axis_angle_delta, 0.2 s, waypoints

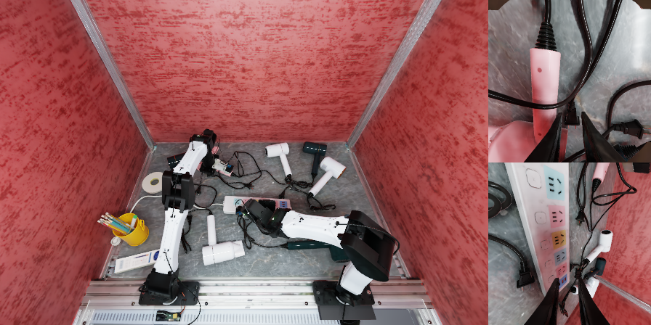R 302 -44 95, 74 -5 -67, 66 -4 75, 27. L 513 198 38, 9 -8 -99, -96 27 -10, 30. Camera -90 44 877, 62 0 -78, 0 -100 0

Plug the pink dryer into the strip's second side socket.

right position: 0.0 0.0 0.0; rotation: -0.97 0.22 0.12 0.1; gripper: 2.6
left position: -0.1 0.4 -2.5; rotation: 0.57 0.68 0.46 2.4; gripper: 2.9
